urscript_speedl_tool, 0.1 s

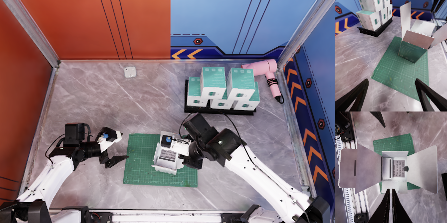R 41 774 206, -45 89 6, 21 4 98, 5. L -184 840 264, 82 51 28, 32 0 -95, 93. Camera 950, -1 90 44, 100 1 0

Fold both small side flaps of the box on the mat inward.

speedl(in_tool([0.002, 0.006, -0.004, 0.01, 0.00, -0.03]), a=5) # right
rq_move(242) # right
speedl(in_tool([0.000, 0.000, 0.000, 0.00, 0.00, 0.00]), a=5) # left
rq_move(0) # left
